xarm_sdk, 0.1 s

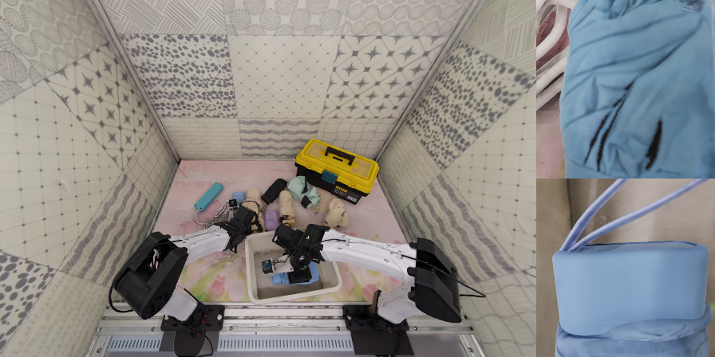R 116 -25 77, -17 17 -97, 98 15 -14, 50. L 323 192 32, 59 15 -79, 20 -98 -4, 70. Camera -44 59 800, 63 0 -77, 0 -100 1
right.set_servo_cartesian([115.5, -25.3, 76.7, -171.6, -11.1, 96.9])
right.set_gripper_position(458)
left.set_servo_cartesian([322.8, 192.1, 31.8, -177.1, -37.4, 9.7])
left.set_gripper_position(641)

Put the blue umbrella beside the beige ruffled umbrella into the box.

right.set_servo_cartesian([113.8, -24.4, 28.0, -172.3, -12.1, 97.0])
right.set_gripper_position(80)
left.set_servo_cartesian([328.6, 188.2, 31.1, -179.4, -38.7, 11.1])
left.set_gripper_position(259)
